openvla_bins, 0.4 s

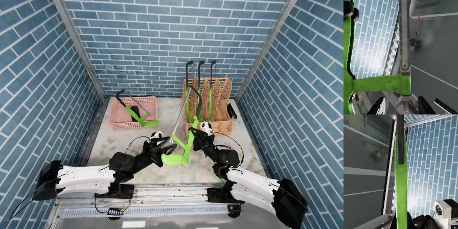R 86 68 612, -69 -70 -20, -61 40 69, 8. L -6 104 519, 79 -56 -25, -60 -67 -43, 40. Camera 882, 5 -62 -78

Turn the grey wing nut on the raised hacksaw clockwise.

129 129 128 128 128 128 0 127 128 128 129 128 128 94
